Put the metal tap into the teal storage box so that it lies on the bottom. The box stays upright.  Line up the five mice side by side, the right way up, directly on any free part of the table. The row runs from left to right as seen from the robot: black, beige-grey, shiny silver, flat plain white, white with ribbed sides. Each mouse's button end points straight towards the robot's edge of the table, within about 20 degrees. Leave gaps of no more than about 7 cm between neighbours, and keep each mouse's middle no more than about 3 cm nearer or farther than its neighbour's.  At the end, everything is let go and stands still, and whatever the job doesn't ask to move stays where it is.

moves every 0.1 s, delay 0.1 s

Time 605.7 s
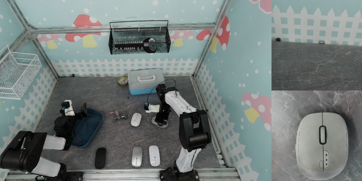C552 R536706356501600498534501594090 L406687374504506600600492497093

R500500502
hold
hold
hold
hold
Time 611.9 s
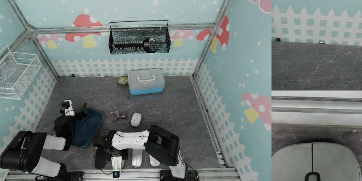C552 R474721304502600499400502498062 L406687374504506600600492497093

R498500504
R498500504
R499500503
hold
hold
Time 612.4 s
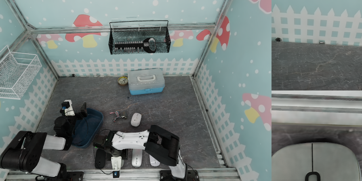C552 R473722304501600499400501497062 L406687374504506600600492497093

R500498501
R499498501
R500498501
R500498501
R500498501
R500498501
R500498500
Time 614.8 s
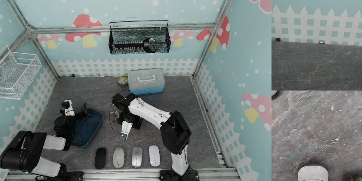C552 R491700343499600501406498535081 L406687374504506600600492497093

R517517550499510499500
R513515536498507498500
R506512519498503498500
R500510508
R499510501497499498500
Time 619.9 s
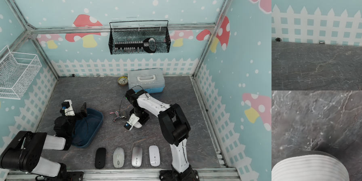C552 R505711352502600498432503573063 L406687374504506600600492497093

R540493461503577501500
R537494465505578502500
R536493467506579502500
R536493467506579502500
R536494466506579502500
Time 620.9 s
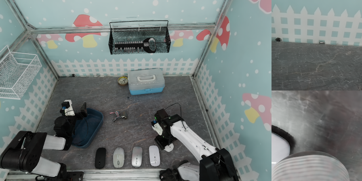C552 R540709316503600498593498537063 L406687374504506600600492497093

R527520469501559501500
R515525482501539501500
R506525495502523501500
R499521506504512501500
R497519512506507502500
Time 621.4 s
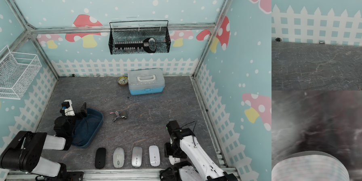C552 R548719305504600493599495490063 L406687374504506600600492497093

R497512513506505502500
R497505513507503502500
R497501512506503502500
R498501511506502502500
R498501508505502501500
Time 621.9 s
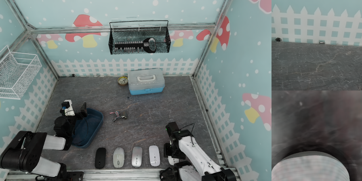C552 R548721306503600495599496488063 L406687374504506600600492497093

R498500507504502501500
R499500506504502501500
R499500505503502501500
R499500502
hold
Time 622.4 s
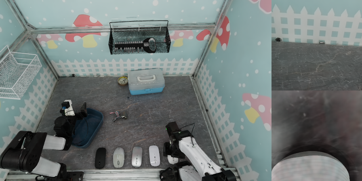C552 R547722308502600499599498486063 L406687374504506600600492497093

hold
hold
hold
R500499499499500500514 L511503500493506501488
R500499499499500500514 L521505499485513502488
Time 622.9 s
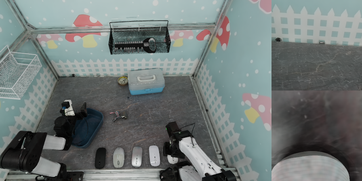C552 R547722308502600499599498486066 L406688374504507600600492497088

R501485499499500500510 L540508499473524506493
R501470499 L556515498462533509500
R502450508 L569533493450540517500
R503438514 L575551484442545523500
R508443528498499499517 L577560475439546531500
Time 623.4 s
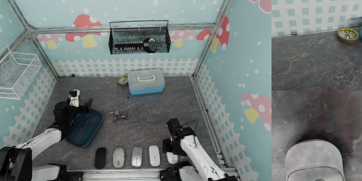C552 R547709313501600503599500483076 L424681380533537587594497466082

R512453538495498499517 L576559469439548536500
R514470543495497499509 L573553463443548542500
R513481546496495499500 L567547459448548547500
R510488536498495500500 L555542456455544549500
R508489530500495500500 L540537455462539551500
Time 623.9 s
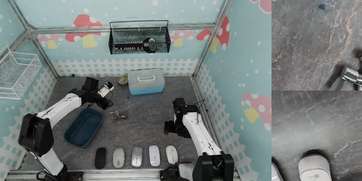C552 R551696330502600498598498482092 L460693382537588530561501421082

R505494517500496500500 L517530457470530545500
R502497508500496500500 L499521460477522538500
R501498503500497500500 L482512466483513527500
R501498503 L476506474488506518500
R501498503 L477504479490503512500
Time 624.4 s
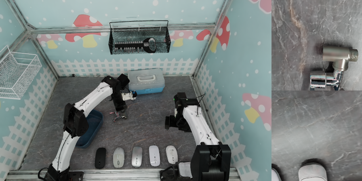C552 R552695334502600498599498484092 L472700376508600505535502406082

R501498503 L484503485493502508500
R500498503 L488502489494501506500
R500498502 L490502491495501505500
L492502493496501504500
L494504496497500503500
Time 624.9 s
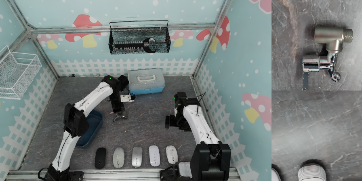C552 R552695335502600499599498486092 L467700372501600499533499406082

L497504498
L499503500
hold
hold
hold
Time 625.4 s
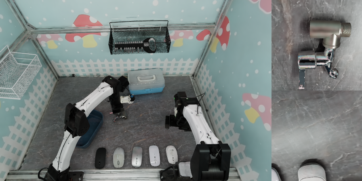C552 R552695335502600498599498486092 L467701371499600497533498406082

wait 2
L501510501
L502520501
L502535500500501500500
L503541502
L505536504503501498500
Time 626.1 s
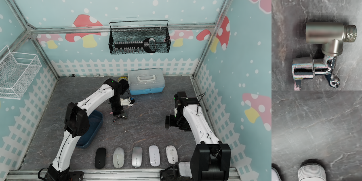C552 R552695335502600499599498486092 L465711370496600494533495406082

L507528506505501497500
L507520507505501496500
L507516506504501497500
L506508505503501497500
L505504503502501498500
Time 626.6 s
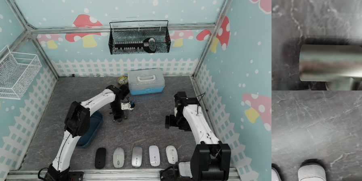C552 R552695335502600499599498486092 L466719371498600496533497406082

L502504499
L501504498
L501504497
L501503497
L501502497
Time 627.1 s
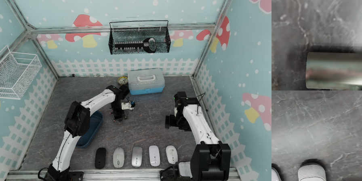C552 R552695335502600499599498486092 L467720372499600498533498406082

L501500498
L502499499
L502498499
L502498499
L501498500
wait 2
L501498499
L501498500
hold
L500498500500500500460
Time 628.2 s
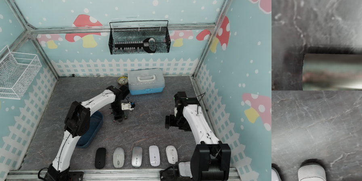C552 R552695335502600499599498486092 L467721371499600497533498405082

L501498500500500500460
L500498500501500500460
L500498500500500500460
L500498500500499500460
L500499500500500500460
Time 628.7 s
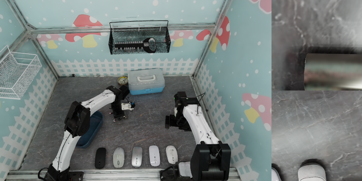C552 R552695335502600499599498486092 L467721371499600497533498405055

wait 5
L500482500
L500465500
L491444496501495499490
L482433490501490499490
L459439474500480500490
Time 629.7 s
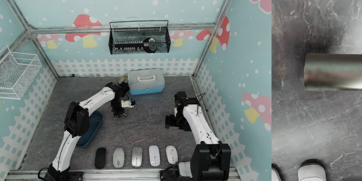C552 R552695335502600499599498486092 L467712371499600498533498406055

L442446467500471500490
L428463462501464500490
L426478463501460500490
L430490465502459499490
L433494469504459499490
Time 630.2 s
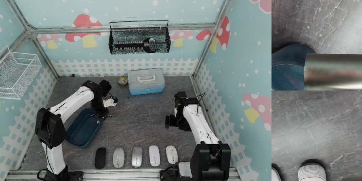C552 R552695335502600499599498486092 L441696355498600494564497423055

L437505472505460499490
L439515474505461499490
L456534483504470499490
L473547494504479499490
L491545506505489499490
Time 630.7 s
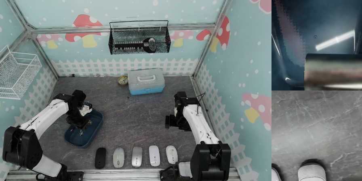C552 R552695335502600499599498486092 L414703339500600492593498463055

L499537512507494499490
L502527516507497499490
L501526514506497499490
L501526510503498500490
L500525507502498500490
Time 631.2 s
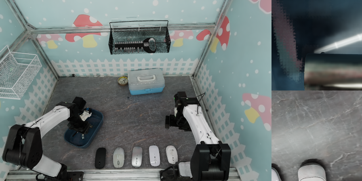C552 R552695335502600499599498486092 L414714340500600497594498465055

L500518507502498500490
L500512506502498500490
L499507505502498500490
L499507504
L499506502
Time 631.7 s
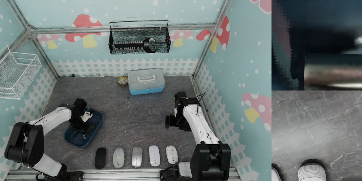C552 R552695335502600499599498486092 L415717341501600498594499465055

L499506501
L499504501
L499502501
hold
hold
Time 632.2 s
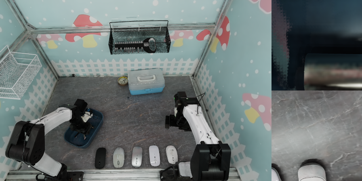C552 R552695335502600499599498486092 L415719342501600498594499466055

hold
hold
L499499499500500500514
L499499499500500500514
L499484499500500500513
L500469499
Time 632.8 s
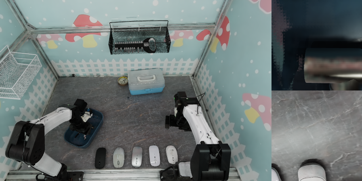C552 R552695335502600499599498486092 L414719342501600498594499467067

L498445500
L496428500
L479427495499500500525
L462434487496501501525
L448457482494502501513
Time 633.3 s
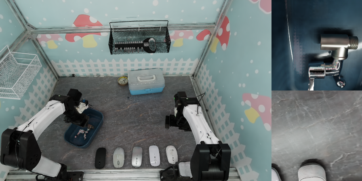C552 R552695335502600499599498486092 L409695347502600504596499471092

L446473481494505501500
L458486483495507501500
L469491488497509500500
L485492494499509500500
L494493497500508500500
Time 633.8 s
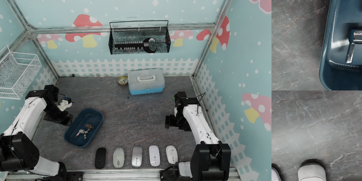C552 R552695335502600499599498486092 L391689342501600498596498472092

L500494499500506500500
L501495499500504500500
L501495499500504500500
L501495500501503500500
L501496500
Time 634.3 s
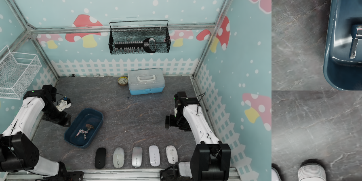C552 R552695335502600499599498486092 L391689342501600498595498469092

L500497499
L501498499
L500498500
L500498500
L500498500
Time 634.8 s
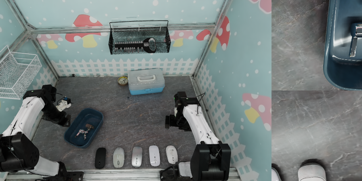C552 R552695335502600499599498486092 L391688342501600498594498467092

hold
hold
hold
hold
hold
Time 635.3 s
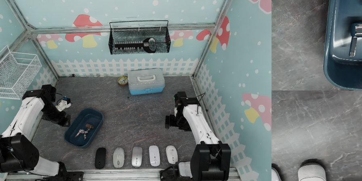C552 R552695335502600499599498486092 L391688342501600499594498467092

hold
hold
hold
hold
hold
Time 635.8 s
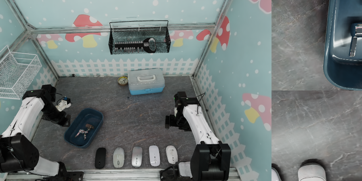C552 R552695335502600499599498486092 L391688342501600499594498467092

hold
hold
hold
hold
hold
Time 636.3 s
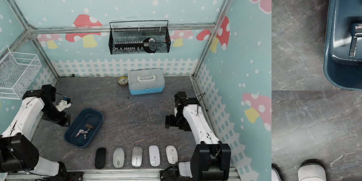C552 R552695335502600499599498486092 L391688342501600499594498467092

done
